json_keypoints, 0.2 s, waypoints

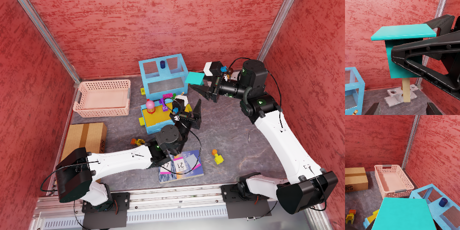R 317 -97 400, 47 87 -14, 87 -43 25, 44. L 270 -83 344, 88 -44 15, -46 -86 22, 44. Camera -119 4 887, 53 -1 -85, -6 -100 -2
{"right": {"points": [260.7, -202.1, 416.5, 289.1, -83.7, 392.0, 344.4, -110.8, 407.6]}, "left": {"points": [163.4, -30.2, 325.9, 254.8, -110.6, 350.7, 284.5, -55.8, 336.8]}}

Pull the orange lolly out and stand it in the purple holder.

{"right": {"points": [257.4, -199.3, 425.9, 287.1, -81.4, 408.2, 333.4, -102.8, 423.0]}, "left": {"points": [163.4, -30.2, 325.9, 254.5, -111.0, 350.9, 284.7, -55.3, 336.7]}}
